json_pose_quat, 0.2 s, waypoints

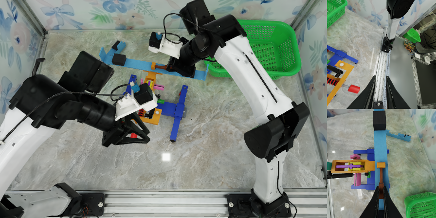R 397 -14 241, 14 52 -84, 97 -24 1, 9. L 151 52 328, -21 -76 -62, -90 -10 43, 23. Camera -2 0 844, 39 1 -92, 0 -100 -1
{"right": {"position": [0.397, -0.014, 0.241], "rotation": [0.168, -0.756, -0.592, -0.225], "gripper": 0.009}, "left": {"position": [0.151, 0.052, 0.328], "rotation": [0.408, 0.725, -0.531, 0.157], "gripper": 0.023}}

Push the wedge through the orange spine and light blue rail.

{"right": {"position": [0.398, -0.014, 0.240], "rotation": [0.172, -0.756, -0.590, -0.225], "gripper": 0.022}}
